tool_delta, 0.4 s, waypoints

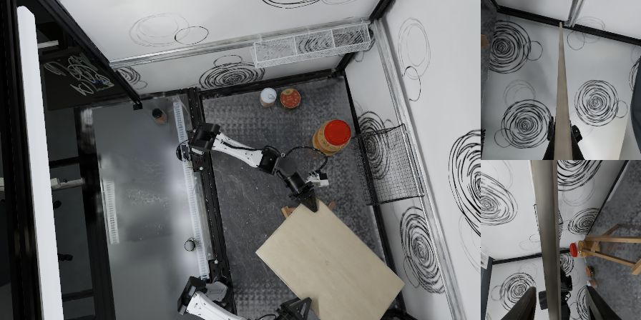R 213 1137 -285, 71 22 67, -19 98 -12, 46. L 260 1176 12, 55 -2 -84, 16 -98 12, 8. Camera 1537, 0 99 16, 100 0 0

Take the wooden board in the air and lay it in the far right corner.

R500498511501503498499 L502497500501500500492
